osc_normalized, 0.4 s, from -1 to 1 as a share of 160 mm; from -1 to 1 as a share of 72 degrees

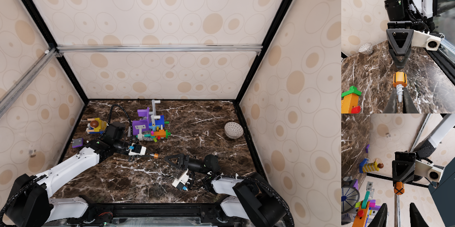R 186 -51 205, 18 98 10, -32 -4 95, 33. L 205 27 213, -11 -93 -34, -92 22 -31, 9. Camera -109 -58 888, 64 -1 -77, 0 -100 1

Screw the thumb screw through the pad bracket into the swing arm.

[0.000, 0.000, 0.002, -0.001, 0.000, 0.002, 0.29, 0.003, -0.002, 0.005, -0.003, -0.002, -0.002, 0.94]
